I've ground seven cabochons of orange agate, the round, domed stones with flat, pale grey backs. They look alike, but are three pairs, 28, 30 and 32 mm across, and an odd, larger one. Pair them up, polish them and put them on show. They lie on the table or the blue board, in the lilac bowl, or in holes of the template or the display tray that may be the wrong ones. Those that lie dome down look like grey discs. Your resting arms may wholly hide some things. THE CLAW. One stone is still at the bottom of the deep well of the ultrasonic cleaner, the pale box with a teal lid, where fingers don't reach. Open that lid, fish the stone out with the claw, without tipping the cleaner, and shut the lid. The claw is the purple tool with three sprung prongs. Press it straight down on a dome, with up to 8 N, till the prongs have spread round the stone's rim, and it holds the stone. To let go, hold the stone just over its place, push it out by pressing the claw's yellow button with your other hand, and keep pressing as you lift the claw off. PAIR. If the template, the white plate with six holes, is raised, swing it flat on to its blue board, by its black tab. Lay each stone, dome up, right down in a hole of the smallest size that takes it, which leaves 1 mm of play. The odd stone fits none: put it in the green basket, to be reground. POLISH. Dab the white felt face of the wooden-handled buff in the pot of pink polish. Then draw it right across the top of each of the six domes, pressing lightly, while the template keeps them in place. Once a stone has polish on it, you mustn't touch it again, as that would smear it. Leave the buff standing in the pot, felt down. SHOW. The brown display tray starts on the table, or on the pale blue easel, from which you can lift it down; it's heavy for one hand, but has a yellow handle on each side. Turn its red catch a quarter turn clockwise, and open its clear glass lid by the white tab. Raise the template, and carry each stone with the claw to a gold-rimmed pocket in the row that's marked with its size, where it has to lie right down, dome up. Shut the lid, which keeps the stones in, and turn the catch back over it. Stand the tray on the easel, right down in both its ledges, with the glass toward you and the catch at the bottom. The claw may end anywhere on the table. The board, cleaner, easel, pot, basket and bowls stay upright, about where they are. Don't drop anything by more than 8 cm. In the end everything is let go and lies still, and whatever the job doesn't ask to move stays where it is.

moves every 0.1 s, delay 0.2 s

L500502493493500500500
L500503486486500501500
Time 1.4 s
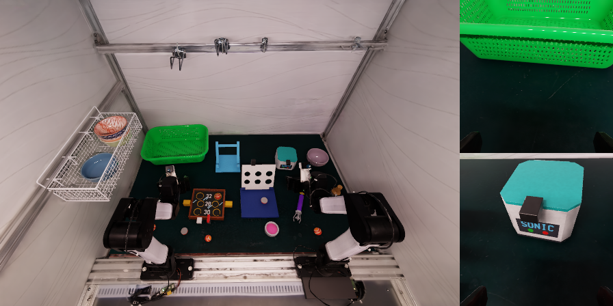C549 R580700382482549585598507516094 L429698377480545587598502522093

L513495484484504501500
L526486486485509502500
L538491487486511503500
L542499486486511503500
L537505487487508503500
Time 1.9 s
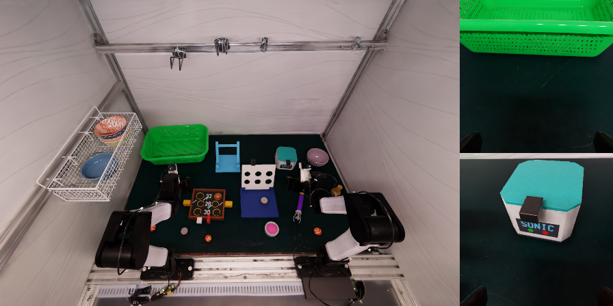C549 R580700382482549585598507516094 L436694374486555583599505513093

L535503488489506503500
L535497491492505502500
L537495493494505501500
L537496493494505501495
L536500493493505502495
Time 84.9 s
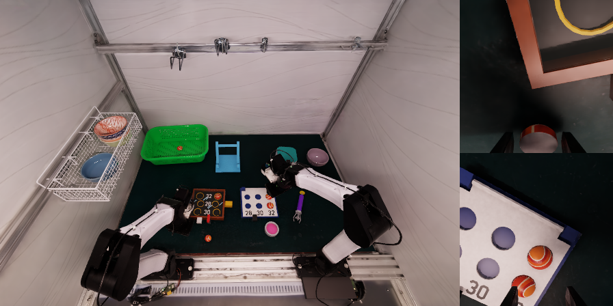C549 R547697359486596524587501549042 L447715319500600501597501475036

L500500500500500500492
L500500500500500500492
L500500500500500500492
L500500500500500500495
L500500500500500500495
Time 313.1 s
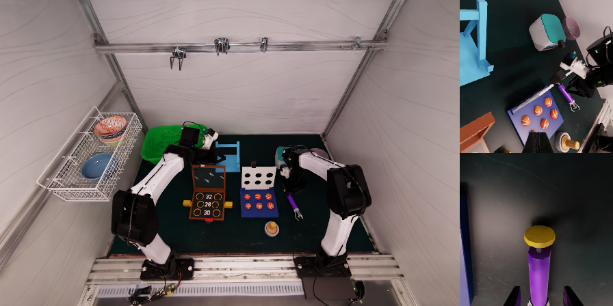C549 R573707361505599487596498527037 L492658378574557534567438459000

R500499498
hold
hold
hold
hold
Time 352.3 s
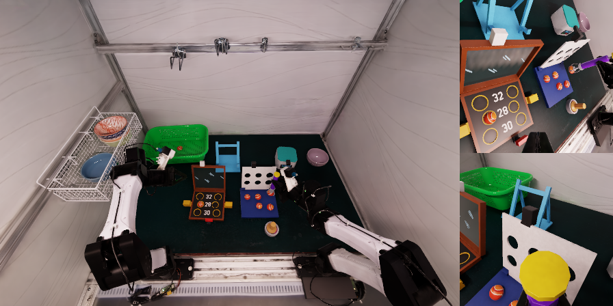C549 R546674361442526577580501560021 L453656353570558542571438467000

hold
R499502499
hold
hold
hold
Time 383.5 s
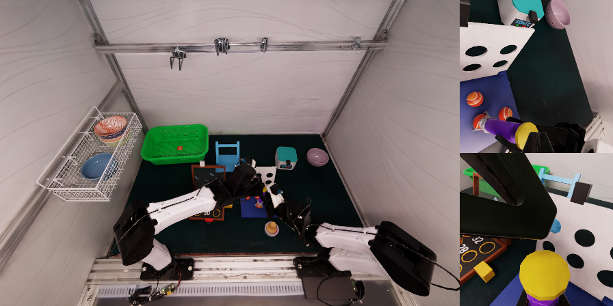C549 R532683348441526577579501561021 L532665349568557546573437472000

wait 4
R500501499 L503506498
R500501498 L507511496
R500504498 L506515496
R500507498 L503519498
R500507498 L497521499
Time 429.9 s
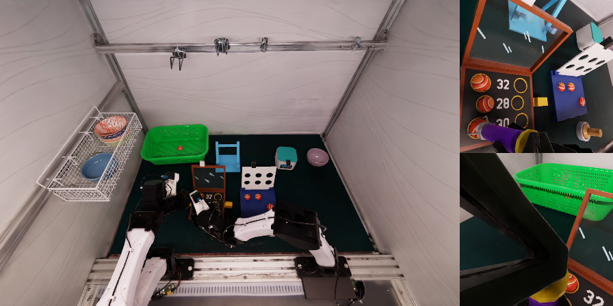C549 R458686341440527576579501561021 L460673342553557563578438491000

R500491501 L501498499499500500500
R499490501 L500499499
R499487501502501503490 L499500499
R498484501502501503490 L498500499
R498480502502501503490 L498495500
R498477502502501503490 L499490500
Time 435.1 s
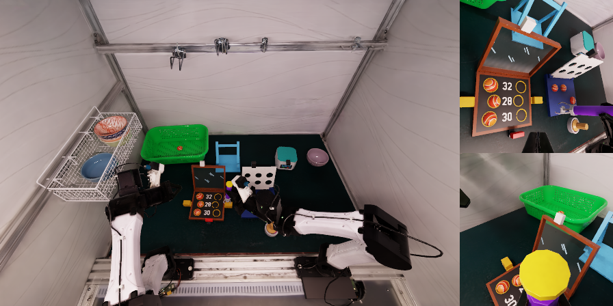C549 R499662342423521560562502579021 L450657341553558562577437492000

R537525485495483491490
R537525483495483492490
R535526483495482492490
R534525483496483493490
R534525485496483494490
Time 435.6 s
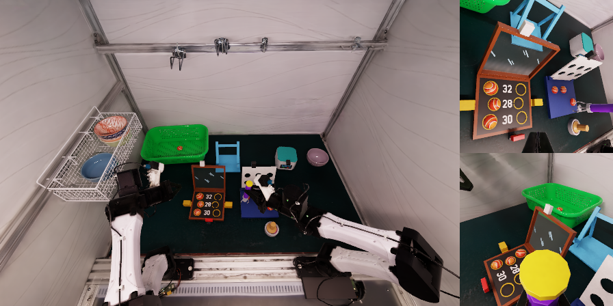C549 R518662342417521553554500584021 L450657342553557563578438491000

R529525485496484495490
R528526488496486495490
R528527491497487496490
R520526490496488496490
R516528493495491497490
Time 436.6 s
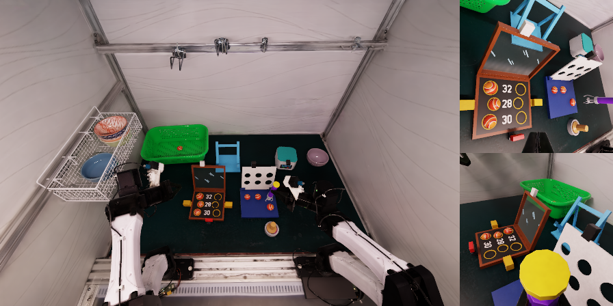C549 R543669346415520548548494587021 L450657342553557563577437492000

R502522498493498499490
R502521497493498499490
R501522496492498499490
R501522496491498499490
R500524496490498499490
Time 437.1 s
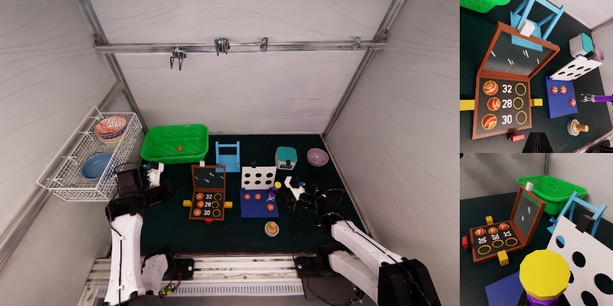C549 R544671347415520549549493587021 L450657342553557563577437492000

R500524495489498499490
R499521494490497499490
R499518494491497499490
R498517494492497499490
R498517493492497499490
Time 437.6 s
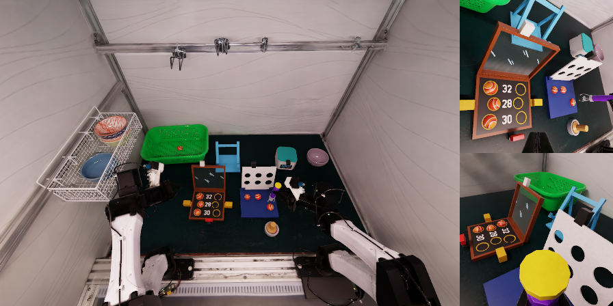C549 R545673348416521550550495586021 L450657342553557563577437492000

R498517493492497499490
R498515494492497499490
R499511495494498499490
R499507496496499499490
R500502498
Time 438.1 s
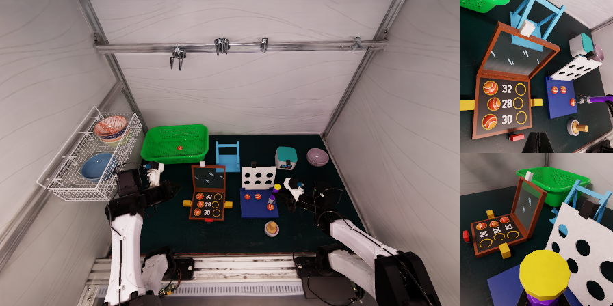C549 R545676347415524548549499587021 L450657342553557563577437492000

hold
hold
R500497500
R500497501
R500497501
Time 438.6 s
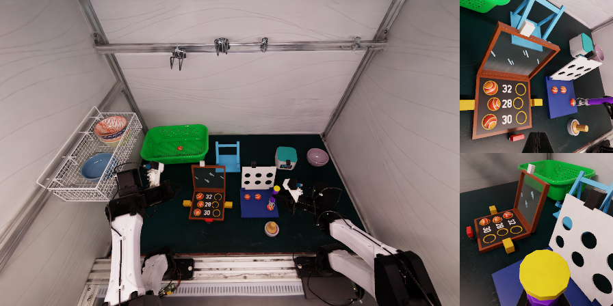C549 R545678346415527546548502588021 L450657342553557563577437492000

R500498501
R500498501
R500498501
R500498501
R502504502
R504509503
R504509502
R503513500
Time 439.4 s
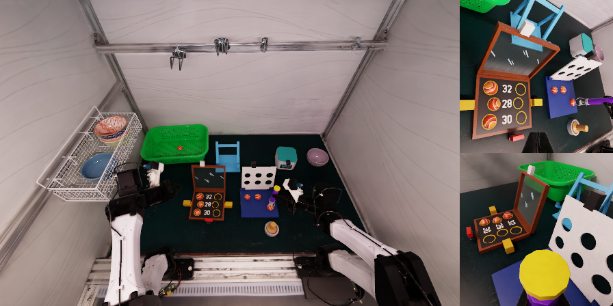C549 R545678346415526546548501588021 L450657342553557563577437492000

R501511499
R500510499
R500510499
R500509500
R500508499
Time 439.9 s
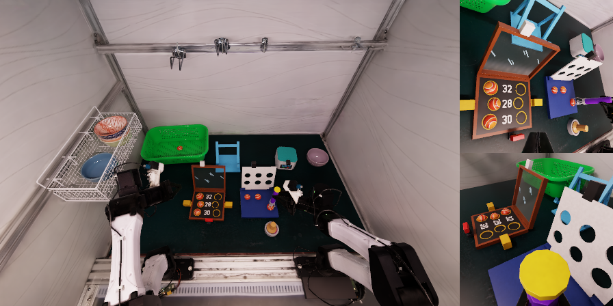C549 R546682347415526546548501588021 L450657342553557563577437492000

R500509499
R501512498498500500490
R501512498
R502512498497501500490
R502511498496501499490
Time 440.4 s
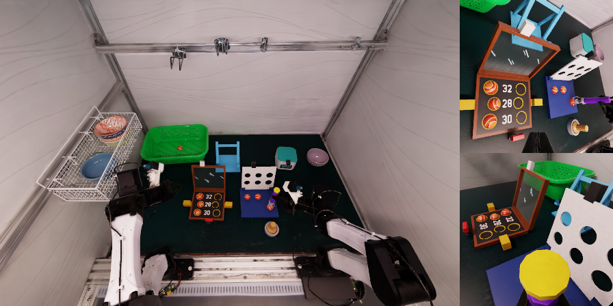C549 R545683347415524546547499588021 L450657342553557563577437492000

R502511498496501499490
R502511499495501499490
R502511499495502499490
R502511499496502499490
R502510498496501499490
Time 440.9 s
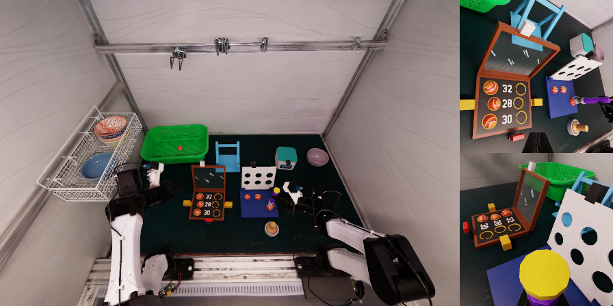C549 R545683347414524546547499588021 L450657342553557563577437492000

R502509499496501499490
R502508499496501499490
R501507498497501499490
R501507498497501499490
R501507498497501499490
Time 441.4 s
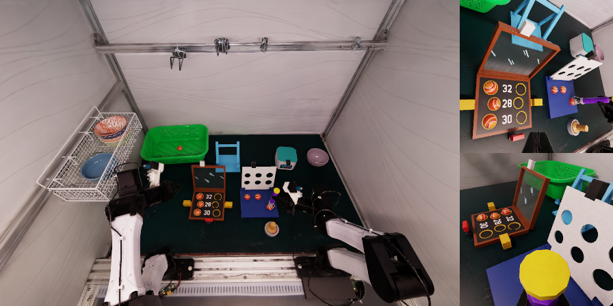C549 R545684347414524546547499588021 L450657342553557563577437492000

R501506498497501499490
R501505498
R501504499
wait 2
R497492501503499501490
R496484502505498502490
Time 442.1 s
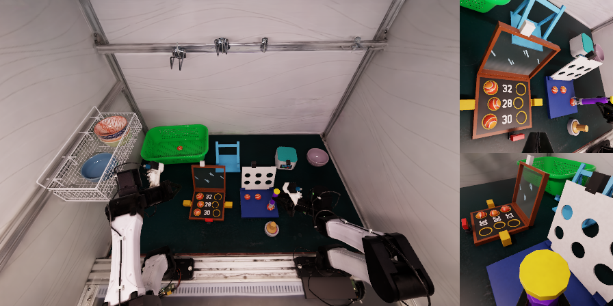C549 R546685346415526546548500588021 L450657342553557563577437492000

R496481503505498502490
R496479504504499501490
R497473505504499501490
R498466505504500501490
R499459505505499502490
R499453505507499502490
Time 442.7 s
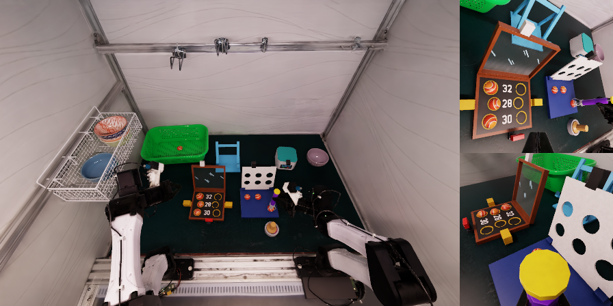C549 R546685345416530546549505587021 L450657342553557563577437492000

R499458506508499502490
R497466506509498502490
R497472507509498503490
R497471508511498503490
R496469510513498503490
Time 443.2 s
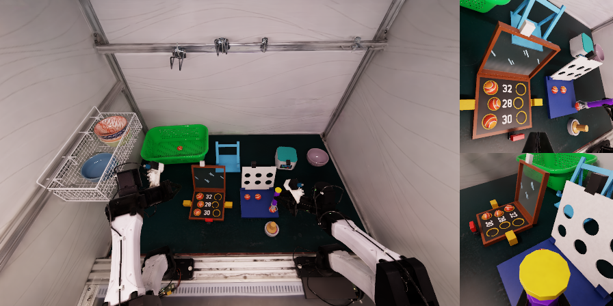C549 R547681344417532544549508587021 L450657342553557563577437492000

R496468510514498503490
R497469510513498503490
R497475507511498503490
R497482503509498502490
R498489501506498502490
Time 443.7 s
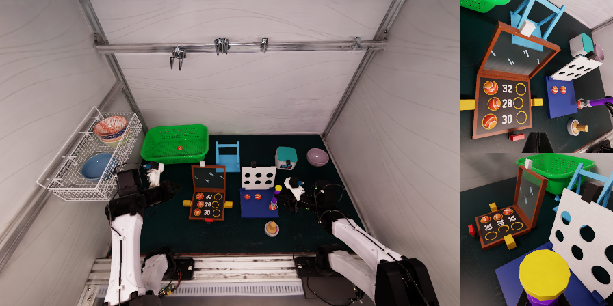C549 R546677346416530546549505587021 L450657342553557563577437492000

R499494500503499501490
R499498500
hold
hold
hold
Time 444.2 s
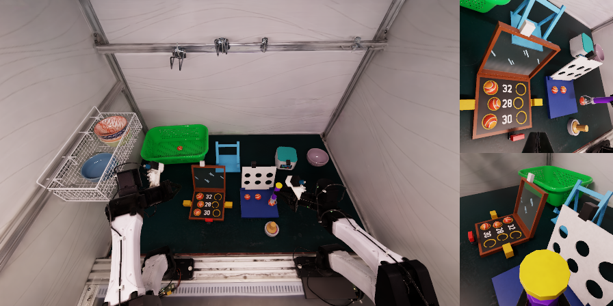C549 R546673347415525546548500588021 L450657342553557563577437492000

hold
R491494509500504501490
R481487518501509502490
R474480527503513502490
R481481529503514502490
R480485527503513502490
R474491523502510502490
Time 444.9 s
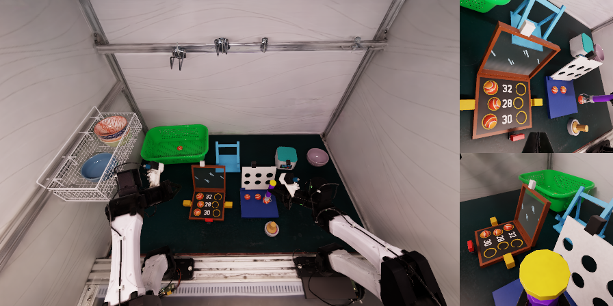C549 R538670349415524548549500587021 L450657342553557563577437492000

R464494518501506502490
R474494516502506502490
R475494517502506502490
R471495516502505501490
R461498515501503501490
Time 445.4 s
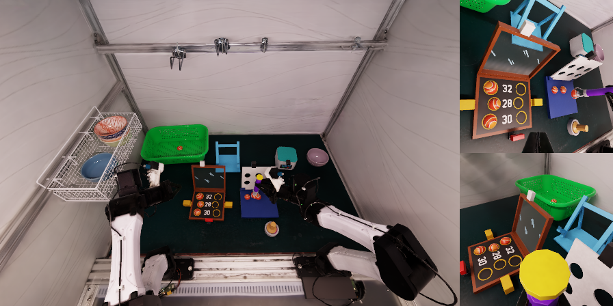C549 R525668354417523551552500585021 L450657342553557563577437492000

R472498513501504501490
R473499513501504501490
R471500514501505501490
R461502514501503500490
R472502512500503500490
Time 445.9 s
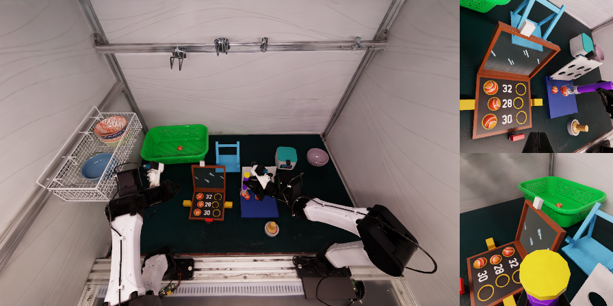C549 R512668356416524549550500587021 L450657342553557563577437492000

R473503512501504501490
R470504513501504501490
R465506512
R467507511501502501490 L513502508500498500500
R472505511501503501490 L525504517500496500500
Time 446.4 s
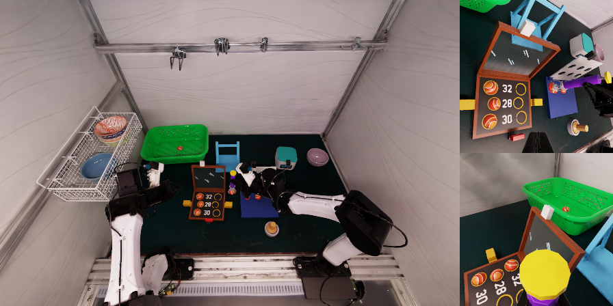C549 R496671359415525546548501588021 L450657342553557563577437492000

R473504512502503502490 L534506524500493499500
R481503509502503502490 L517505522501489499500
R485508506501503502490 L513504528502485499500
R487512505501503501490 L515504532502484499500
R485513505501503501490 L523505531502487498500
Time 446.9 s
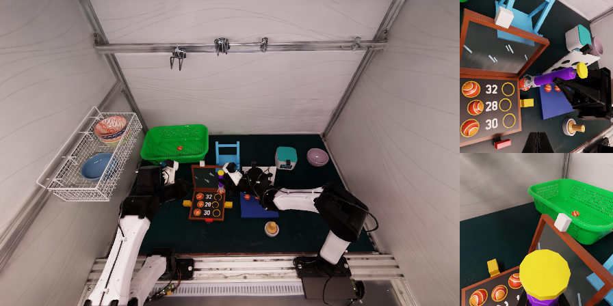C549 R487673361414524545546501589021 L461659345553559561578438491000

R488516502 L522506533502486498500
R492517501 L519506533502485498500
R495514501501503501490 L514503529502486498500
R498514501500503500490 L513500524504488497500
R500514500499503499490 L511499521504489497500
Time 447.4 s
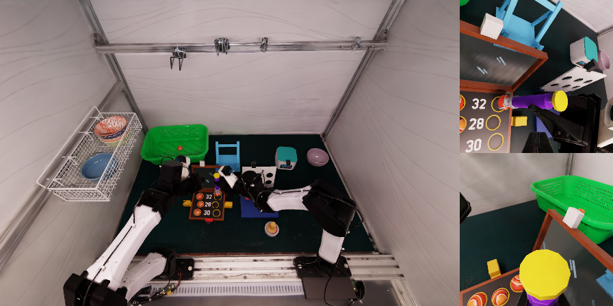C549 R482678361414524544546501589021 L473662354548560564579439499000

R501514499499503498490 L511498519504490498500
R501515499499503498490 L508499515503492498500
R502515500499503498490 L506498513503493498500
R503515501499503498490 L505496511504494498500
R503513501499503498490 L507497509504496498500
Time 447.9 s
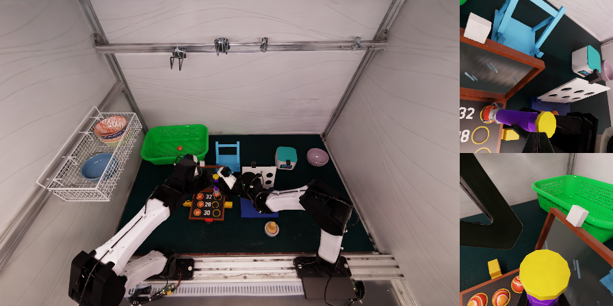C549 R481679360413523544545501589021 L478665359543560567579439505000

R503512501499503498490 L507498509503496498500
R503513501499503498490 L505499508503496498500
R503513501499503498490 L505500507503497498500
R503512500499502498490 L505500507503497498500
R502509499 L504500506502497498500
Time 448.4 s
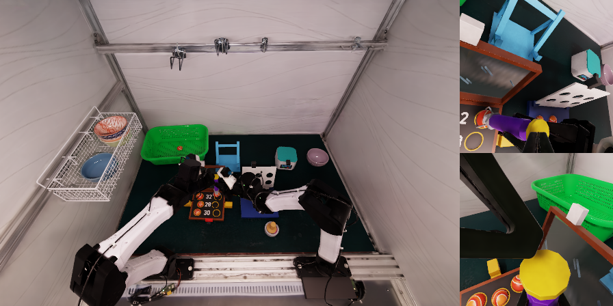C549 R481680361414524545546501589021 L480665360541559569579438506000

R501504499 L502502505501497499500
L501501504501498499500
L500500504502498499500
L500499503502498499500
L500500503502498499500
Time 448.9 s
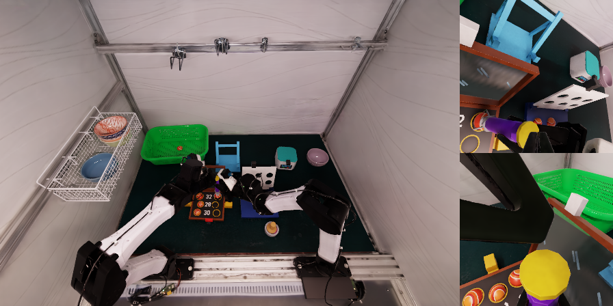C549 R482683361415525546548501588021 L481665361541559570578438506000

L500501502
L500502501
L500503500
L500502500
L500502500
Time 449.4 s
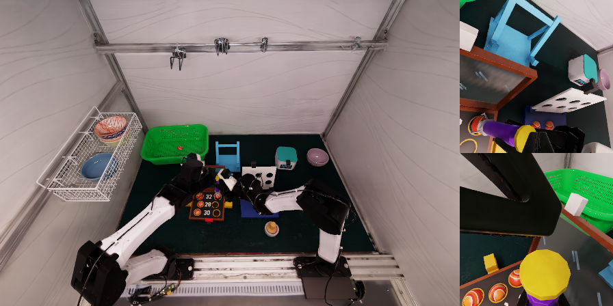C549 R482683361415525546548501588021 L482664362541557572578437506000

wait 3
R500501499 L503503499
R500501497 L506506498
R500502497 L506506499500500499500
R499501498501500502490 L504505502501499498500
R499501500 L501504503
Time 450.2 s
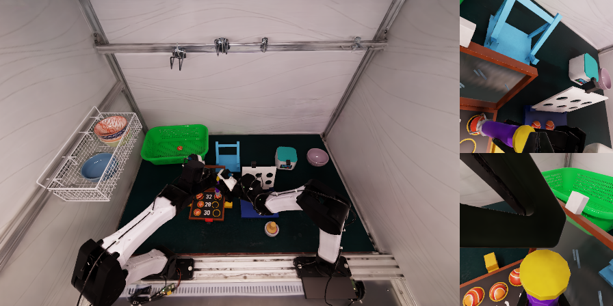C549 R482683360415526545547501588021 L483667361541557571578438506000

R499503501 L501505503
R500505501501501501490 L501507501
R500505501500501500490 L500507500500500500500
R500504501 L500507500
R500503500 L500506501
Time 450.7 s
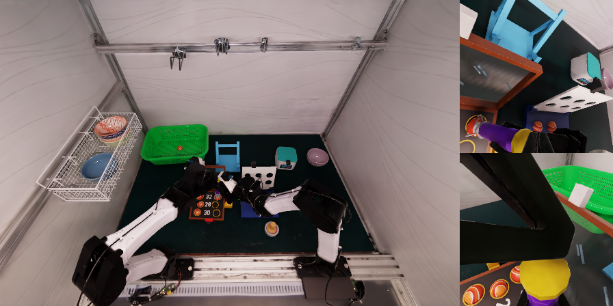C549 R482686360415525545547501588021 L483670361541557572577437506000

R500503500 L500506500500500501500
R500503500 L500507500
R500503500 L500507500
R500503500 L499506500
R500503499 L499506499
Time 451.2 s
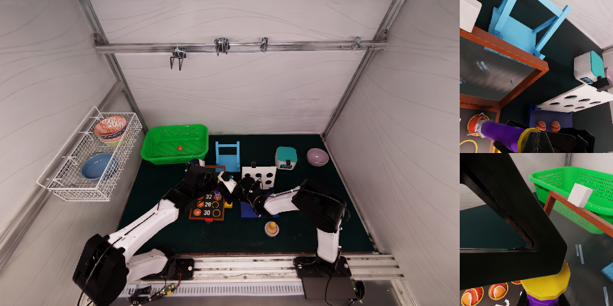C549 R482686360415525546548501588021 L483672361540557572577437507000

R500503499 L499506498
R500503499 L499506498
R500503499 L498506498
R500502499 L498506498497501502500
R500502499 L499506498497501501500
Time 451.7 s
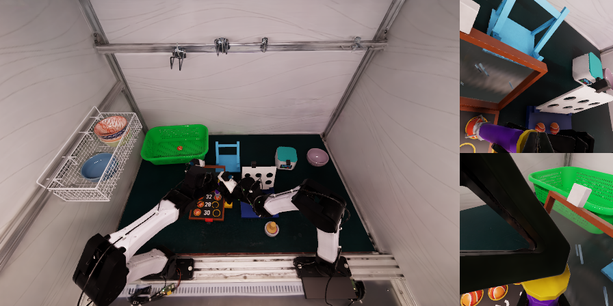C549 R482686360415525547548501588021 L483673362541556572577436506000

R500502499 L499506498497501501500
R500502499 L500505497
R500502499 L500505498
R500502499 L499505498
R501502499 L499505498
R501502500 L499505498
R501502500 L499504498
R501502500 L499505498
R501502500 L499504497
R501502500 L499504498
R501502500 L499503498
R501502500 L499503498
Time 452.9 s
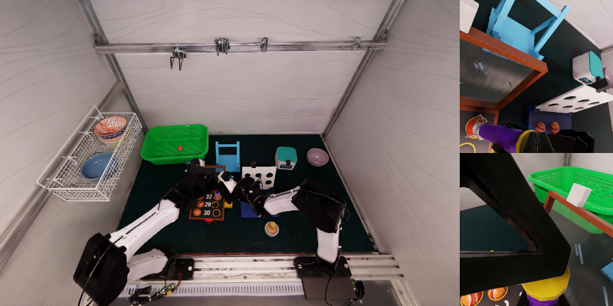C549 R482686360415524547548501588021 L483673362541556572577436506000

R501502500 L499503498
R501502500 L499503498
R501502500 L499503498
R501502500 L499503498
R501502500 L499503498
R500502500 L499503498
R500502500 L499503499
L499503499
R502498502 L501496501500500501500
R503495505501500500490 L502489503501500500500
R503495505 L502491503
R503496505 L502494503
R502497504 L502497503502499499500
R502498503499501500490 L502499503
R502498503 L502500503
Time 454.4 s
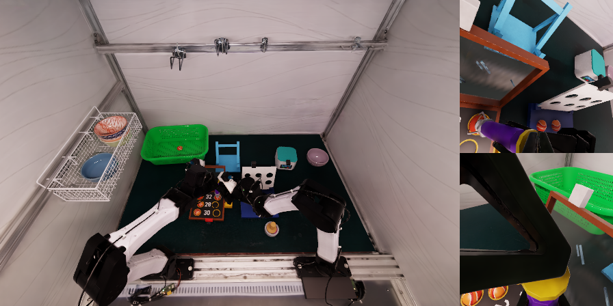C549 R482686360415524546547500588021 L483673361541558570578437507000

R501499502 L502500503
R501499500499500500490 L502500503
L501500503
R502499502 L501500503
R502499503 L501501503
R502499502 L501501502
R502499502 L500501502
R502499502
R501499502
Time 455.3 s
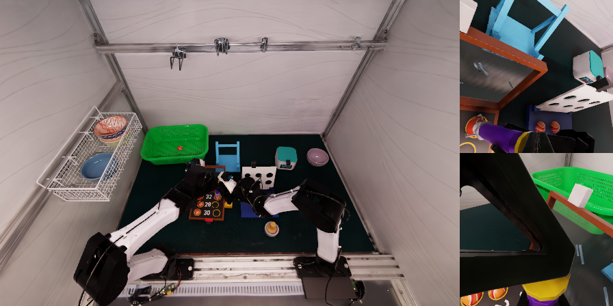C549 R482686360415524546548500588021 L484673362541557571577437506000

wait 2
R500498499 L499501500
R499496499 L498501499
R499493499 L498502499
R499490499 L498502499
R500486500 L498497498
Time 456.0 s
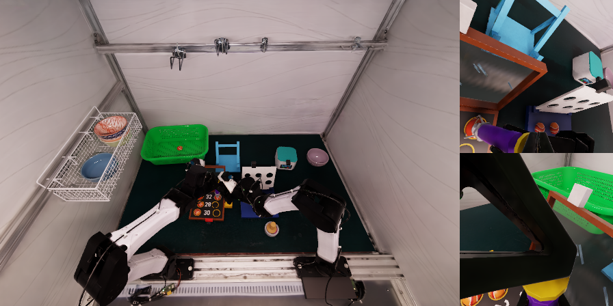C549 R482686360415525546548501588021 L484673362541556572577436506000

R500482500 L498492498
R499478501 L498487498
R499474500502500503490 L498483498
R498475501502500504490 L498484499
R498477502503501505490 L499485500
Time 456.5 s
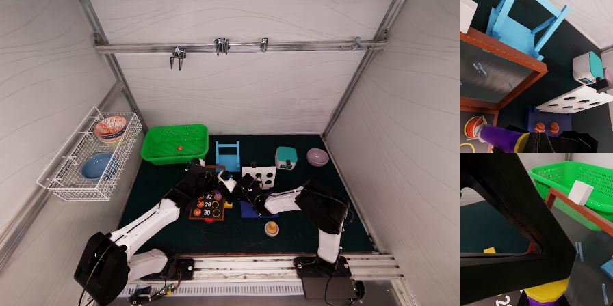C549 R482685360416529545548501588021 L484673362541557571577437507000

R498480503503501505490 L499484501
R498481503503501505490 L500484501
R498481504503501505490 L500484502
R498481504503501505490 L500484502
R498482503503501504490 L500485502503500499500
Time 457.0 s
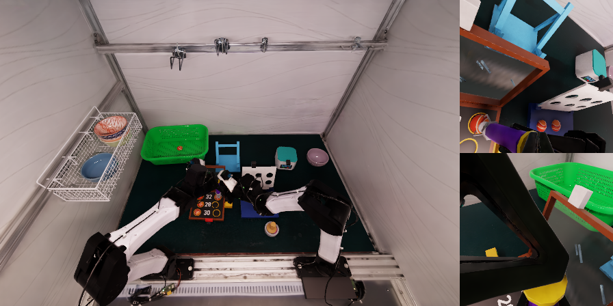C549 R482684359415529545547501588021 L483673361540559570578438508000

R497482503502501504490 L501486502503500499500
R497484503502501504490 L502486503504500498500
R497486503502500504490 L502487505505500498500
R497486503503500505490 L503487505505501497500
R497486503503500504490 L503487505505501497500
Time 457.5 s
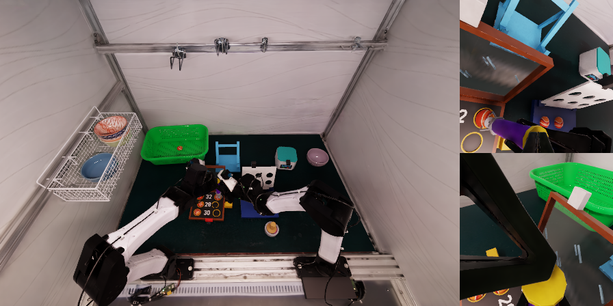C549 R483683359416529545547501588021 L482672360539562569579440510000

R497487502503500504490 L504488505505501497500
R497488502503500504490 L505489504504501498500
R498491501502500503490 L504491504504501498500
R499495501 L503494503
L501497502
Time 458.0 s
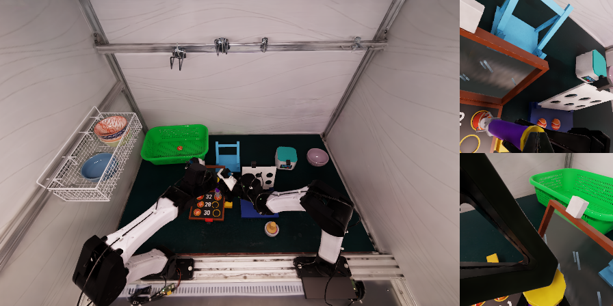C549 R482680360415525546548501588021 L483670361540559570578438508000

hold
hold
L501502499
L500502499
L500502499
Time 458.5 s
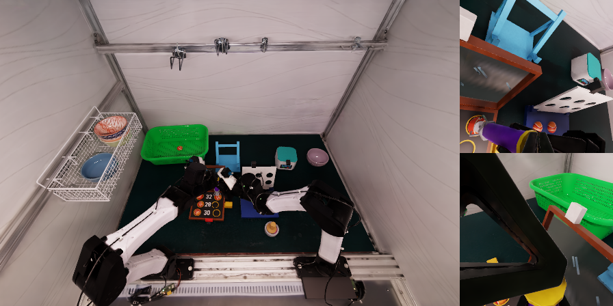C549 R482679360415524546548501588021 L483669362540557572578437506000

L500502499
L500502499
L499502499
L499502499
L499502499
R500503499 L497487500
R501505499499500499490 L494472500501500499500
R501505499 L495473500
R512498496497498497490 L483474496
R523492493496497495490 L471482491498500501500
R529490490495495493490 L466484489497500502500
R536496488495495493490 L479486491498501502500
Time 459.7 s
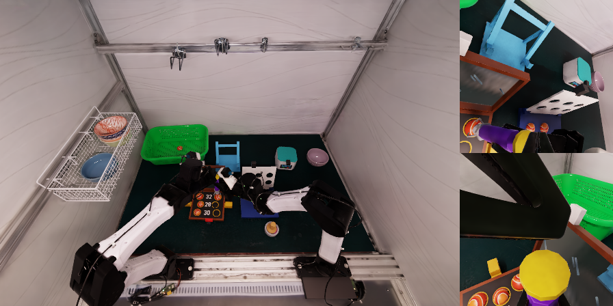C549 R482677360414524546547501588021 L480661362541555573577436505000

R538509486494494492490 L493494493498503501500
R540518484493493491490 L500501495497503501500
R542519485494494492490 L500502497497501501500
R542517485495494494490
R541517485495493494490
